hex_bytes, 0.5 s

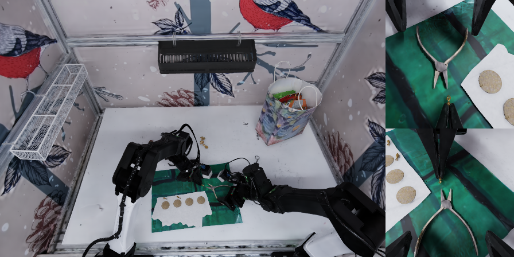R 122 849 380, -63 68 37, 50 0 87, 92. L 20 866 422, 57 75 -34, -47 -4 -88, 4. Camera 886, -1 77 64, 100 1 0

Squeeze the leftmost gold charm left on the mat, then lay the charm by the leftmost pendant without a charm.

7D780582C7F28137FC00D7E680184D7E181081BFE8
